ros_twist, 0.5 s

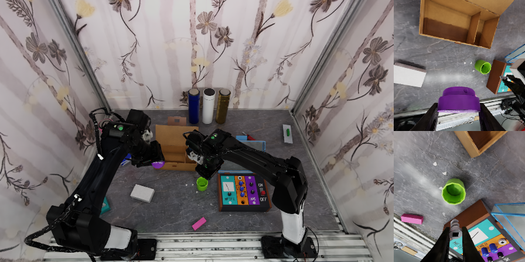R 250 1 134, 2 3 -100, 74 -68 -1, 17. L 264 202 226, 16 -32 -93, 14 -93 35, 50. Camera -116 62 882, 62 -2 -78, -1 -100 1

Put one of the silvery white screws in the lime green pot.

right_twist: {linear: {x: 0.026, y: 0.041, z: -0.052}, angular: {x: 0.01, y: 0.00, z: 0.06}}
right_gripper: {position: 0.003}
left_twist: {linear: {x: -0.014, y: 0.047, z: -0.015}, angular: {x: 0.43, y: -0.23, z: -0.48}}
left_gripper: {position: 0.039}
